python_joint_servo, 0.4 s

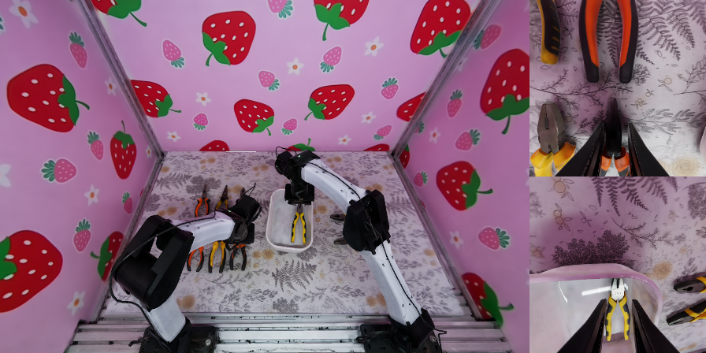R joints 33 144 134 -81 11 40, 425 -72 60, 9 -15 -98, -14 -98 13, 37. L joints -31 102 54 -26 -10 -28, 313 152 14, 29 1 -96, -2 -100 -2, 30. Camera -49 63 797, 64 0 -77, -1 -100 -1
right.servo_j([0.571, 2.517, 2.339, -1.420, 0.185, 0.695])
right.gripper.move(0.037)
left.servo_j([-0.534, 1.782, 0.945, -0.460, -0.167, -0.494])
left.gripper.move(0.030)

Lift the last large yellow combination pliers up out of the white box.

right.servo_j([0.566, 2.498, 2.181, -1.260, 0.185, 0.689])
left.servo_j([-0.522, 1.643, 1.089, -0.761, -0.166, -0.483])
left.gripper.move(0.031)
